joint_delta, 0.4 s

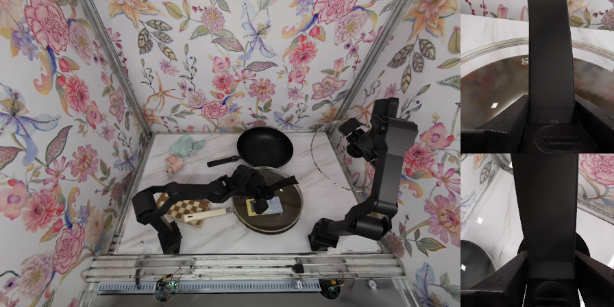R joints -19 74 106 -88 7 40, 235 -407 350, 49 -29 -82, -80 -53 -29, 28. L joints -61 88 46 15 16 7, 173 -103 150, 18 -88 -44, -98 -21 1, 27. Camera -225 61 880, 64 -1 -77, -1 -100 -1

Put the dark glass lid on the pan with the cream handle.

R500500500500500500472 L500498496499503500473
